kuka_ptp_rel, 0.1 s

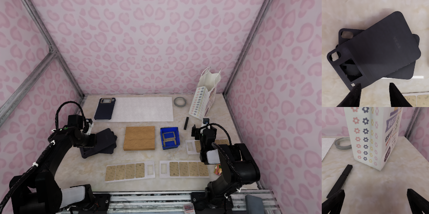R joints 3 91 18 53 11 -1, 382 -316 88, 93 -14 -34, -12 -99 7, 93. L joints 8 74 52 -49 2 7, 273 332 112, 32 0 -95, 1 -100 0, 45. Camera -118 -55 890, 64 0 -77, -1 -100 0

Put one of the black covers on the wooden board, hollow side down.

L: PTP_REL {A1 0.71, A2 1.27, A3 0.65, A4 -1.16, A5 -0.14, A6 -0.82}
